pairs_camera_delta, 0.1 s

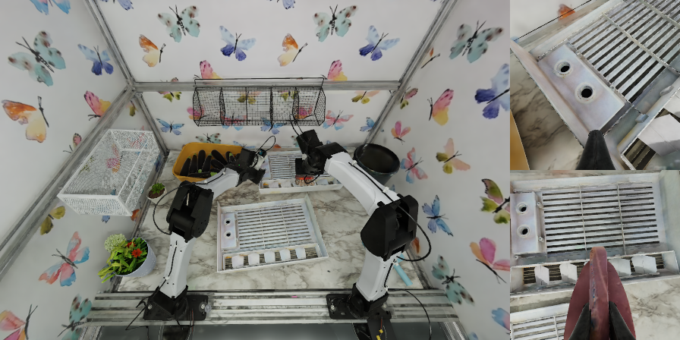R 209 0 804, 6 17 98, 100 -3 -6, 17. L 22 14 933, 44 2 90, 79 47 -39, 0. Camera 802, 0 -63 -77

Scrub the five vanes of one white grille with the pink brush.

R: position x=+2 y=+1 z=+1 rotation rx=+0.4 ry=+0.5 rz=+0.3 grip=-17 | L: position x=-2 y=+6 z=+3 rotation rx=-1.5 ry=-0.5 rz=+0.4
